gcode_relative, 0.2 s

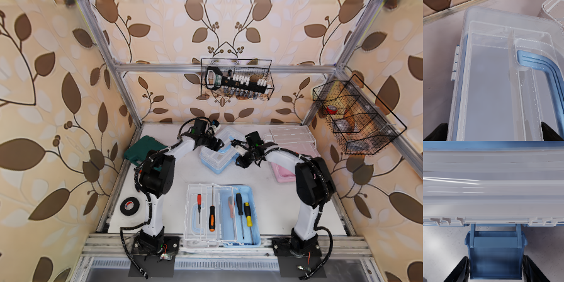R 403 -91 64, 32 37 -87, 75 -67 -1, 47. L 489 38 122, 45 -59 -67, -65 -73 21, 80. Camera -130 60 882, 64 1 -77, 1 -100 0

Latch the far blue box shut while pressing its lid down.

T1 G91 G1 X1.1 Y0.3 Z1.7 A0.0 B0.0 C0.0 S44.5
T2 G91 G1 X0.0 Y0.0 Z0.0 A0.0 B0.0 C0.0 S63.6
